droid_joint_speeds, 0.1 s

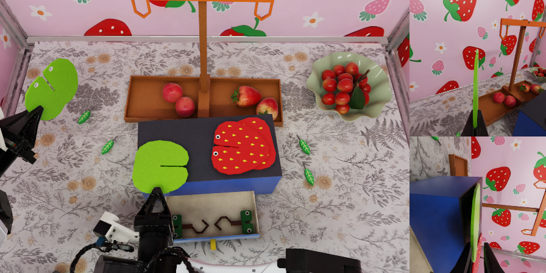R joints 85 115 78 -23 76 -32, 201 99 169, 98 3 -21, 21 1 98, 16. L joints 30 70 30 41 59 -1, 342 336 269, 87 -49 2, -49 -87 0, 3. Camera 5 -6 867, 43 1 -90, 0 -100 -1

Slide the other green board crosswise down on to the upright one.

[0.01, 0.01, -0.03, 0.07, 0.04, -0.02, 0.40, 0.00, 0.00, 0.00, 0.00, 0.00, 0.00, 1.00]
